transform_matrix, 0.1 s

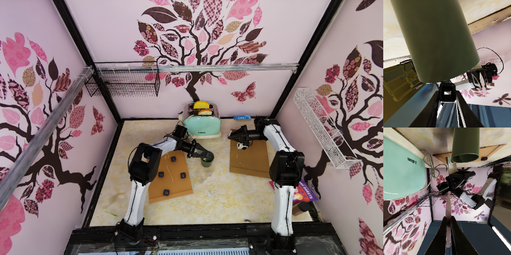R 462 -127 209, -2 98 -19, -100 -2 1, 9. L 392 5 130, -22 -96 -18, 90 -27 34, 30. Camera -85 39 907, 65 5 -76, 8 -100 0
right matrix: -0.008 -1.000 -0.021 0.462 -0.191 -0.019 0.981 -0.127 -0.982 0.012 -0.191 0.209; gripper: 0.009
left matrix: 0.372 0.903 -0.216 0.392 0.092 -0.267 -0.959 0.005 -0.924 0.337 -0.182 0.130; gripper: 0.030

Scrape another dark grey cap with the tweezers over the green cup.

right gripper: 0.000
left matrix: 0.248 0.929 -0.274 0.378 0.092 -0.304 -0.948 0.004 -0.964 0.210 -0.161 0.122; gripper: 0.019
